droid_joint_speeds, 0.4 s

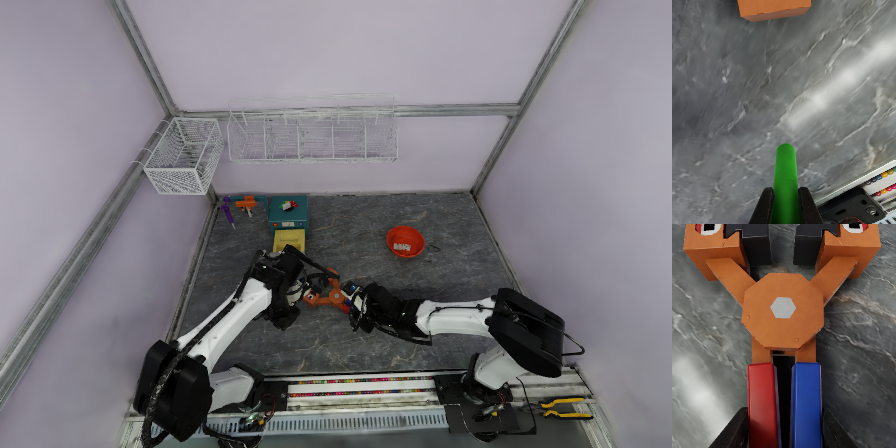R joints 56 92 38 4 3 4, 221 5 30, 42 51 -76, 77 -64 0, 40. L joints -26 73 53 -70 0 15, 172 219 94, -2 2 -100, -66 -75 0, 15. Camera -106 77 873, 63 -2 -78, -3 -100 0

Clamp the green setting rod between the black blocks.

[0.00, 0.01, 0.01, 0.00, 0.00, 0.00, 1.00, -0.06, 0.36, 0.39, -0.03, 0.00, -0.55, 1.00]
